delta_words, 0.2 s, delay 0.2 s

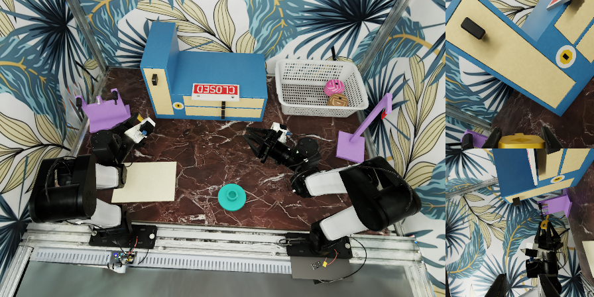R 95 660 455, -83 -5 56, -18 97 -18, 26. L -264 702 538, 29 9 95, 59 76 -26, 32. Camera 848, 2 86 52, 100 -2 0

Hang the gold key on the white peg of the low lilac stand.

R close 1 L left 42 down 7 away 14 tipnear 13 ccw 15 tipright 14 close 32
